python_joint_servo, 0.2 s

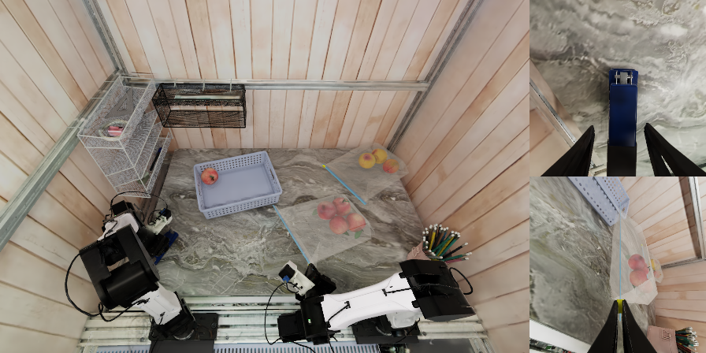R joints 96 94 52 -67 64 55, 130 -82 135, 90 -7 -43, 32 -57 75, 7. L joints 35 93 52 -42 10 58, 254 443 41, 20 -8 -98, -41 -91 -1, 65. Camera -117 72 882, 63 -2 -77, -2 -100 1
right.servo_j([1.671, 1.636, 0.906, -1.174, 1.112, 0.952])
right.gripper.move(0.007)
left.servo_j([0.602, 1.620, 0.911, -0.739, 0.181, 1.018])
left.gripper.move(0.065)

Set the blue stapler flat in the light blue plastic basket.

right.servo_j([1.710, 1.834, 0.902, -1.102, 1.096, 1.174])
right.gripper.move(0.000)
left.servo_j([0.593, 1.647, 0.899, -0.717, 0.183, 1.017])
left.gripper.move(0.066)
